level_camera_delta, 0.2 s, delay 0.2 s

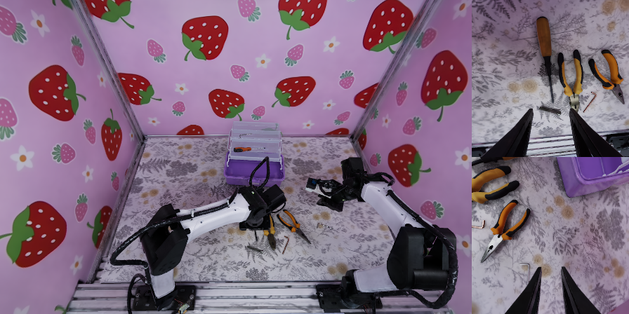R 322 775 425, -33 90 28, 36 -16 92, 29. L 64 784 334, 8 98 20, 100 -7 -2, 53. Camera 880, 0 77 64, 100 1 0

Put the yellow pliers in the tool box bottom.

R528521454491503509499 L537513478503484507501
